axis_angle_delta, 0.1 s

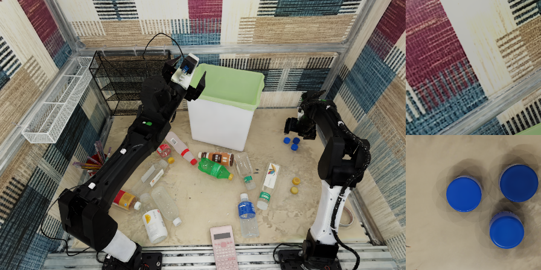R 484 -368 105, 26 -3 -97, -31 -95 -6, 81. L 451 82 490, 88 -43 18, -32 -84 -44, 84. Camera -119 49 868, 63 0 -78, -2 -100 -2

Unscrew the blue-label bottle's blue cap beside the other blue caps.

right position: -2.3 1.7 3.8; rotation: 0.11 -0.31 0.94 4.8; gripper: 8.8
left position: 0.2 -0.2 -0.6; rotation: 0.52 0.71 -0.48 1.3; gripper: 8.4
